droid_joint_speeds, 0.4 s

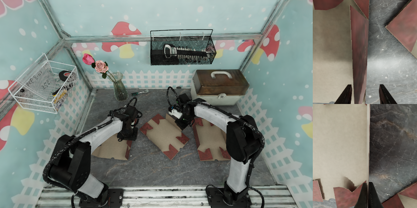R joints 27 113 86 -53 -6 -18, 360 -107 63, 10 16 -98, 70 -71 -4, 1. L joints -23 94 62 -52 -3 -17, 283 193 61, 11 1 -99, -9 -100 -2, 39. Camera -52 41 797, 62 0 -78, -1 -100 0

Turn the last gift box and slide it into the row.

[0.21, -0.32, -0.41, 0.10, 0.19, 0.85, 1.00, -0.06, 0.01, 0.03, -0.02, -0.01, -0.04, 0.57]
